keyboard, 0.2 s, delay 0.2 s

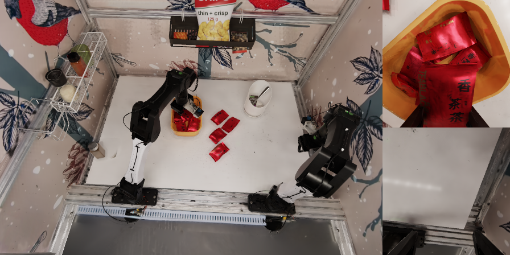R 505 816 371, 0 100 -1, 99 1 12, 61. L -40 853 601, 3 100 5, -59 6 -80, 45. Camera 974, 0 86 51, 100 0 0

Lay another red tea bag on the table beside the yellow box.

R> x1 L> d18 f2 s20 k1 q5 l1 x2
